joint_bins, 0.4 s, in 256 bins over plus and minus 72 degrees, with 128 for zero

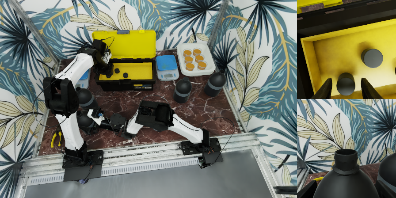R joints 73 140 72 80 1 -1, 172 277 137, 28 94 20, 96 -29 0, 89. L joints -17 115 102 -54 0 -1, 458 166 132, 35 -11 -93, -29 -96 0, 44. Camera -181 -28 852, 51 -4 -86, -10 -99 -2

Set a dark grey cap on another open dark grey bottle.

128 128 128 128 128 128 255 128 128 128 128 128 128 123
